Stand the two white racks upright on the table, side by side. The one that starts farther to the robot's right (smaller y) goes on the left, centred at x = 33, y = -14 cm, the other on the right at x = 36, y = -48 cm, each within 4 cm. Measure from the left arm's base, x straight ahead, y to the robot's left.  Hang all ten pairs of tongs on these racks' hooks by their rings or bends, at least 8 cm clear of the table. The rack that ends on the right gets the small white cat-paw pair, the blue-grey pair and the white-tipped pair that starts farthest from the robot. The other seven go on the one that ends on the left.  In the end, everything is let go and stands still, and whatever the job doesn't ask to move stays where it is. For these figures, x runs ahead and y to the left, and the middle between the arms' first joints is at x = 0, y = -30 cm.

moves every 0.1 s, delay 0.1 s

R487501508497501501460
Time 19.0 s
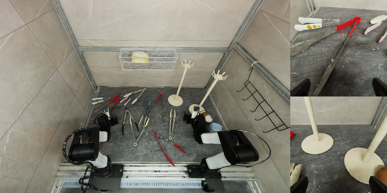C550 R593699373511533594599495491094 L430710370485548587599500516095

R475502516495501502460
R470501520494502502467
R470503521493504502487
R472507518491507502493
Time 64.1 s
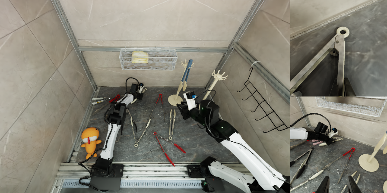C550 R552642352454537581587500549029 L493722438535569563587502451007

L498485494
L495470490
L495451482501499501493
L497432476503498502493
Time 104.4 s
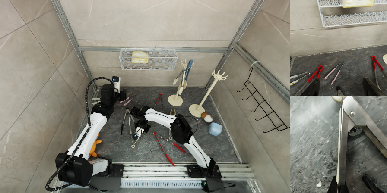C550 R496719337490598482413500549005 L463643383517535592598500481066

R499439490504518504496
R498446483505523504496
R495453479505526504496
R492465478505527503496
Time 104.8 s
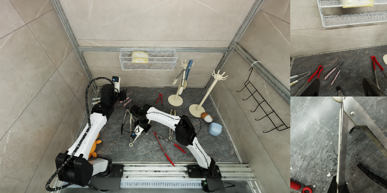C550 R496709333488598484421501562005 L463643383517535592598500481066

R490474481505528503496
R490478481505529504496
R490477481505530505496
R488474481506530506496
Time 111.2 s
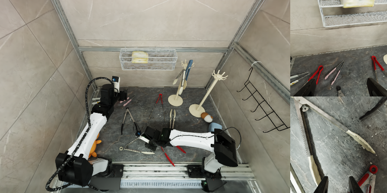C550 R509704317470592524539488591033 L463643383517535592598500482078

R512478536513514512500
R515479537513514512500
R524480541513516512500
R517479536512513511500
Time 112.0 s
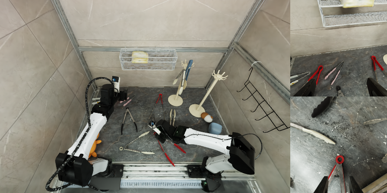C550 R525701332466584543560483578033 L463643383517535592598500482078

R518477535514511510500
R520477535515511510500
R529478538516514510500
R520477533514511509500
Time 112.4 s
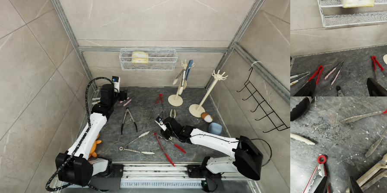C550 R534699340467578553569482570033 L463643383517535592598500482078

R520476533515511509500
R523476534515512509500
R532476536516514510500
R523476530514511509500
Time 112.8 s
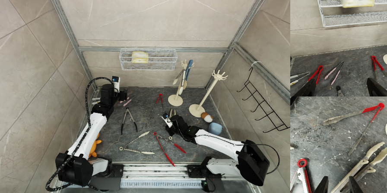C550 R544698347470573562577481560033 L463643383517535592598500482078

R522474530515510509500
R524474531516511509500
R533474533517513510500
R523475527515510508500
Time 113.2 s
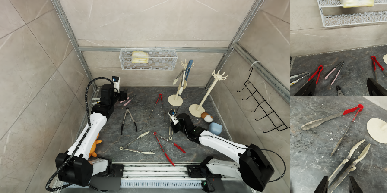C550 R554697353475566571585480549033 L463643383517535592598500482078

R523472527516509508500 L501513499497498500500
R525471528516510509500 L502526498493496500500
R535472530517513510500 L503536497491495500500
R526473525515510508500 L503527498493495499500
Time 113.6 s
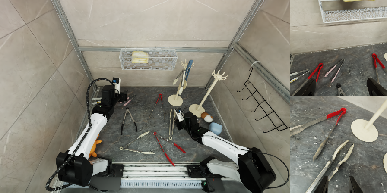C550 R564695359480560578591481538033 L463647382516538591598500483078

R525471524516509508500 L503531498492494499500
R528469524517510508500 L502535498491492499500
R538469526518512508500 L502543497489491499500
R528471522516509506500 L501534498491492499500
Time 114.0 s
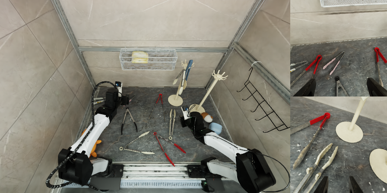C550 R574693364487553584595483526033 L464657381513546588599498486078

R527469521517509506500 L500533497492492499500
R530469521518510507500 L500534496492491500500
R540472522518512507500 L502542494490491500500
R531475519515510506500 L501533497492492500500
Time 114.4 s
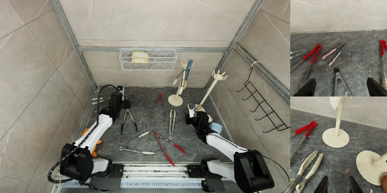C550 R585690368494544589598485514033 L465669380508554584600497492078

R528473517516509506500 L500533496493492500500
R530470517517509506500 L500533495493491500500
R539471518517511507500 L502541493491490500500
R540471517517512507500 L502546492490490500500
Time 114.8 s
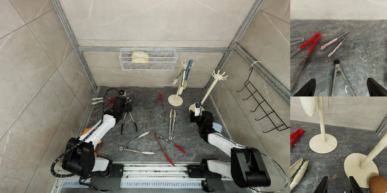C550 R595688372501537593599488504033 L465681378503562578600498498078

R536470515517510507500 L501545492490489500500
R532469514517509506500 L500541492492489500500
R523472512515507505500 L500528495495491500500
R519473510514506504500 L499523495496492500500
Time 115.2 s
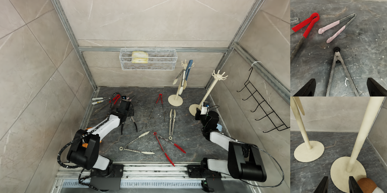C550 R607686374509531595599493492033 L466695374497571570600498506078

R517473510513505503500 L499519496497493501500
R519473509513506503500 L499520496497493501500
R517475508512505503500 L500520495496494502500
R515475508512505502500 L499516495497495501500
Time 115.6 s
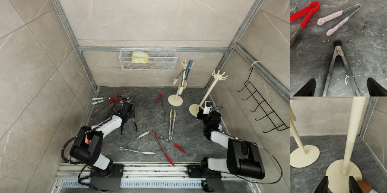C550 R611685375513527595599495488033 L467702373495574567599498510078

R513475508511504502500 L498513496498495501500
R512476508511504502500 L498512496498495502500
R512476508511504502500 L499512497498496502500
R512475508511504501500 L499512497498496502500
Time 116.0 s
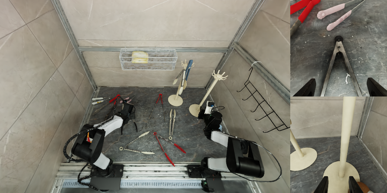C550 R613685376514525596599497486033 L467705372493576565599498513078

R512475508510504501500 L499511496498496502500
R511475507510503501500 L498508497498496502500
R509476507510503501500 L498506497499497502500
R507475508510503501500 L498505498499497502500
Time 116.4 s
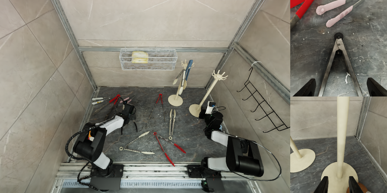C550 R615684376516524596599498484033 L467708372492577564599498514078

R506476508509502501500 L498504498499498503500
R506476508509502500500 L498504498499498503500
R506476508509502500500 L498503498499498503500
R506479506508502500500 L498503498
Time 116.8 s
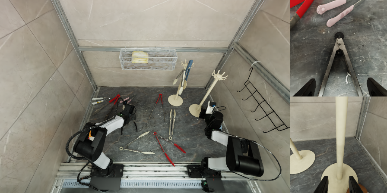C550 R615683376516522596599498484033 L467708371491577563599499515078

R504485504506502500500 L498502499
R503492502504502500500 L498501499
R502496501
hold
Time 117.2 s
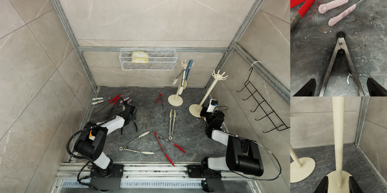C550 R616678378516516597599500483033 L467709371489577563599500517078

hold
hold
hold
hold
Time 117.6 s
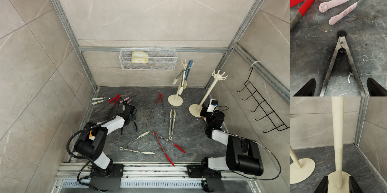C550 R616678378517516597599500483033 L466709371489577562599501517078

L501498501
L501499501
L501498501
L503508510
L504516517
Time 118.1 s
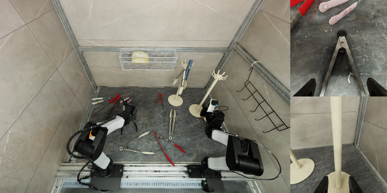C550 R617678378518516597598500482033 L466709371489577562599501517078

L504516518
L503514518502501498500
L502508519504501498500
L501507520505501497500
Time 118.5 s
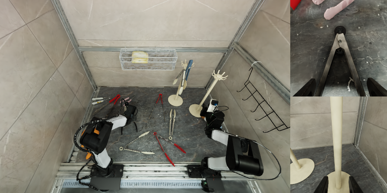C550 R617678378518516597598500482033 L467716373488579560599503517078

L501507517504501498500
L501506514503502498500
L501505513503502498500
L501504512503502498500
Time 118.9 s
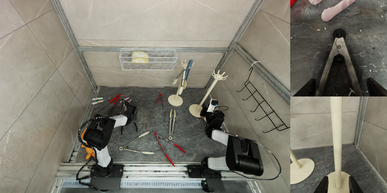C550 R617678378518516597598500482033 L467720376488578561599502517078

L501504512502501498500
L501505511502501498500
L501504511502501498500
L501502508502502498500
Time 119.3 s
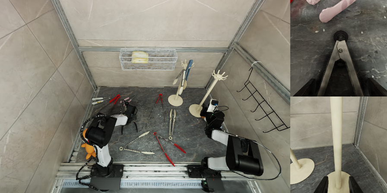C550 R617678378518516597598500482033 L467722378488578561598502517078

L502500507502502498500
L501499506
L501500505
L501500505
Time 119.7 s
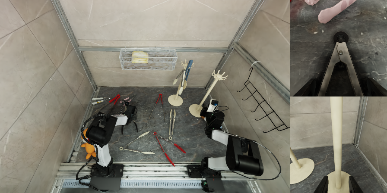C550 R617678378518516597598500482033 L467722379488578562599501517078

L501500504
L500500504
L501499503
L500499502
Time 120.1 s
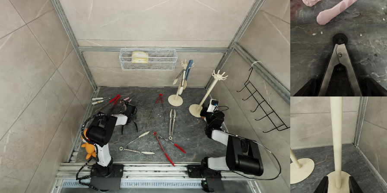C550 R617678378518516597598500482033 L467722380490577563599500516078

L501500501
L500500500500500500460
L500500500500499500460
L500500499500499500460
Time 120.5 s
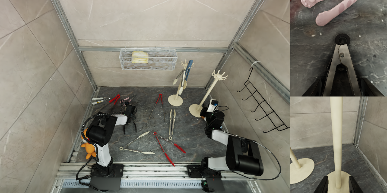C550 R617678378518516597598500482033 L467722381491577563599500515051

L499500499500499501460
L499500499499499501464
L499500499499499501464
L499500499499499501464
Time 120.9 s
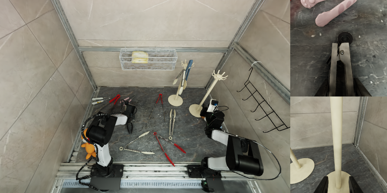C550 R617678378518516597598500482033 L467722381491577563599500515037

hold
L499501498
L499501499
hold
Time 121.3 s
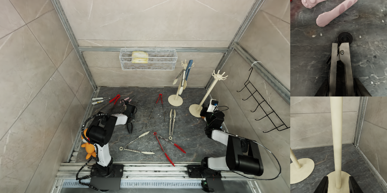C550 R617678378518516597598500482033 L467722381490577563599500516037

hold
hold
hold
R500500500500500500523 L500487496
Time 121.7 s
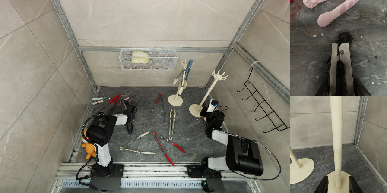C550 R617678378518516597598500482033 L467722381489577563599500516037

R500500500500500500523 L501475492
R500500500500500500512 L498462487500501499490
L496450486
L496450491504502498490
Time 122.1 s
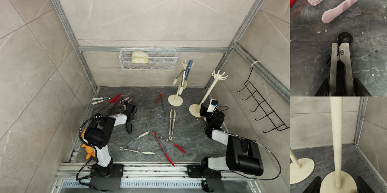C550 R617678378518516597598500482055 L466718377488579560599502517037

L486459491503502498490
L476469490501502498490
L468474488500503498490
R501502509 L465476485500503499490
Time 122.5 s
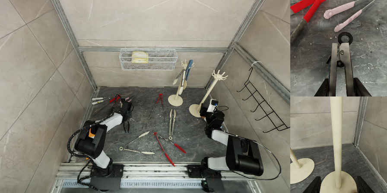C550 R617678378518516597598500482055 L460706375488578562598500518037

R502503518 L467479482500505499490
R504504524 L470482482500506499490
R504502525 L469483481501506499490
R504499524 L470482482501506499490
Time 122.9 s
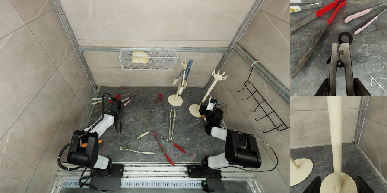C550 R618681383518518597598500482055 L447700371487578561598500520037

R503497522 L473483483501506499490
R502497516 L484487488502506500490
R501497512 L490489489502507500490
R500497510 L492491490502507499490
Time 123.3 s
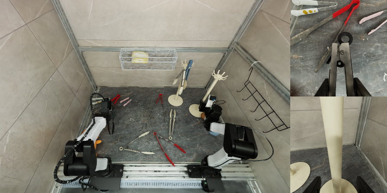C550 R619681389518518597598500482055 L436696367487578561598501521037

R500498510 L490490490502505499490
R500498509 L490490491503504499490
R500498508 L494491493503505499490
R500498506 L497491495504505499490
